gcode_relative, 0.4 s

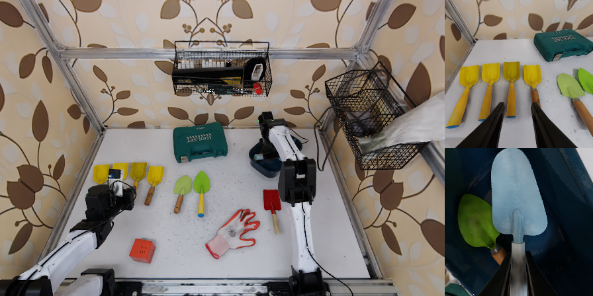R 528 -267 46, 21 -15 -97, -97 -16 -19, 21. L 323 294 116, 86 -5 -51, -6 -100 0, 46. Camera -132 -63 889, 64 1 -76, 0 -100 -1

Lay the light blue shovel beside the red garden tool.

T1 G91 G1 X-0.7 Y-1.2 Z48.5 A0.5 B-3.3 C-0.4 S0.0
T2 G91 G1 X0.0 Y0.0 Z0.0 A0.0 B0.0 C0.0 S46.0
